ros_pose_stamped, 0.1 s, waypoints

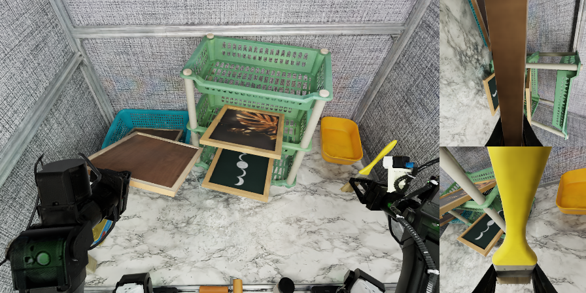R 245 -319 282, 84 35 -41, 17 -89 -42, 37. L 190 290 402, 83 -13 -54, 51 -22 83, 14. Camera -127 70 893, 64 0 -77, -1 -100 -1
right_pose: {position: {x: 0.2449, y: -0.3193, z: 0.2823}, orientation: {x: -0.840, y: 0.033, z: -0.490, w: 0.230}}
right_gripper: {position: 0.0372}
left_pose: {position: {x: 0.1896, y: 0.2897, z: 0.4017}, orientation: {x: 0.706, y: 0.523, z: 0.336, w: 0.340}}
left_gripper: {position: 0.0141}

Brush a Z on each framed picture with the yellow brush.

right_pose: {position: {x: 0.2404, y: -0.3116, z: 0.2785}, orientation: {x: -0.843, y: 0.037, z: -0.476, w: 0.247}}
right_gripper: {position: 0.0000}
left_pose: {position: {x: 0.2300, y: 0.3395, z: 0.4117}, orientation: {x: 0.659, y: 0.529, z: 0.419, w: 0.332}}
left_gripper: {position: 0.0006}
